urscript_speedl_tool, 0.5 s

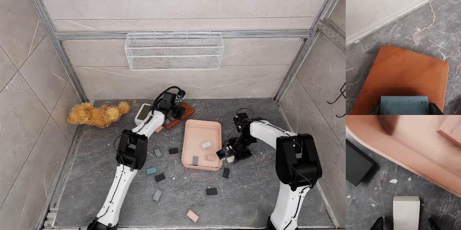R 282 862 470, -14 99 -4, -37 -1 93, 43. L 35 837 749, 43 66 61, 82 -1 -57, 44. Camera 885, 0 76 65, 100 1 0

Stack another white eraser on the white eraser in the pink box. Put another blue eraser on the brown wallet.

speedl(in_tool([-0.003, -0.001, 0.000, 0.00, 0.00, 0.00]), a=5) # right
rq_move(134) # right
speedl(in_tool([0.000, 0.000, 0.000, 0.00, 0.00, 0.00]), a=5) # left
rq_move(171) # left
